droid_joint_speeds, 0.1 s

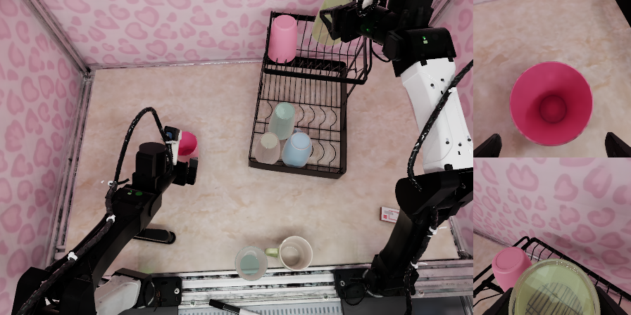R joints 5 119 132 -37 -19 -9, 583 -197 372, 82 40 -40, 44 -90 0, 70. L joints -15 76 34 -1 1 1, 346 205 103, 70 -21 -68, -29 -96 0, 90. Camera 27 52 860, 38 -1 -93, -4 -100 -1

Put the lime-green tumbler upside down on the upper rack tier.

[0.01, -0.13, -0.57, 0.40, -0.01, 0.00, 0.68, -0.01, 0.31, 0.04, 0.30, 0.00, -0.02, 0.00]
